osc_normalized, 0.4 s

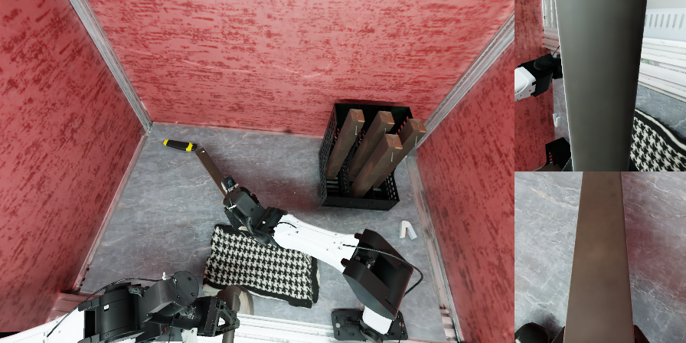R 334 79 117, 61 38 -69, 56 -83 3, 35. L 7 69 213, -17 -76 -63, 1 64 -77, 28. Camera 6 5 853, 52 0 -85, -1 -100 -1

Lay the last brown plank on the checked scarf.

[-0.248, -0.306, 0.069, 0.025, -0.063, 0.628, 1.00, 0.000, 0.000, 0.000, 0.000, 0.000, 0.000, 1.00]
